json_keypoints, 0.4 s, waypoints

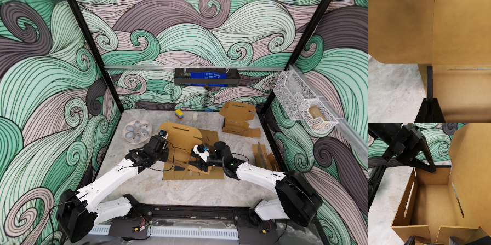R 238 12 148, 22 89 -39, 97 -24 -1, 44. L 274 165 168, 65 -16 -74, -25 -97 -1, 6. Camera -139 30 882, 65 4 -76, 5 -100 -1
{"right": {"points": [211.6, -95.3, 194.7, 207.4, 19.6, 147.8, 269.3, 4.0, 147.4]}, "left": {"points": [196.1, 184.5, 257.2, 271.3, 152.8, 168.3, 277.6, 177.5, 168.4]}}

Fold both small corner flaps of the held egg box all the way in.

{"right": {"points": [213.5, -94.9, 195.2, 216.3, 18.8, 149.3, 264.9, 6.2, 148.6]}, "left": {"points": [196.4, 185.2, 257.3, 271.9, 155.4, 168.2, 277.2, 175.8, 168.4]}}
